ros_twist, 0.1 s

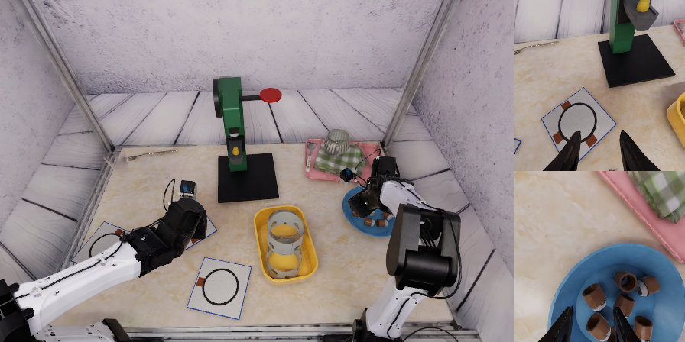R 399 -373 75, 42 5 -91, 52 -83 19, 36. L 317 130 182, 82 -6 -57, -11 -99 -6, 37. Camera -133 -49 875, 65 0 -76, -2 -100 -2

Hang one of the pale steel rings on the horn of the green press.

right_twist: {linear: {x: 0.026, y: -0.031, z: 0.003}, angular: {x: -0.32, y: 0.72, z: 0.80}}
right_gripper: {position: 0.036}
left_twist: {linear: {x: -0.093, y: -0.253, z: 0.061}, angular: {x: 0.01, y: 0.48, z: -0.57}}
left_gripper: {position: 0.036}
